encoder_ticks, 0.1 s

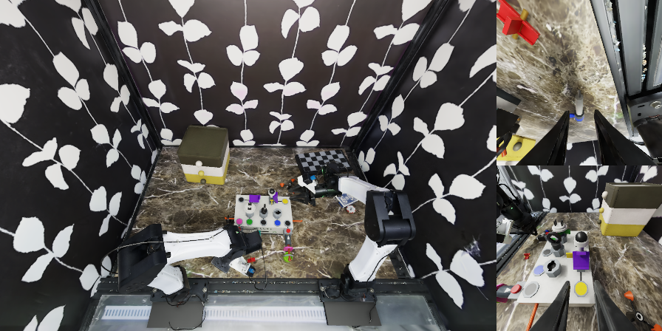R joints 4 105 64 -38 -70 -78, 332 -127 143, 3 94 -33, 100 -3 0, 33. L joints -67 83 45 -62 -13 51, 103 153 53, 12 24 -96, -88 48 1, 37. Camera -118 68 886, 63 -1 -77, 0 -100 1
2098,3239,2780,1615,1250,1160,33,1287,2997,2564,1341,1904,2625,37

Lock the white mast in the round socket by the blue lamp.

2098,3239,2780,1615,1250,1160,34,1306,3009,2533,1414,1905,2650,37
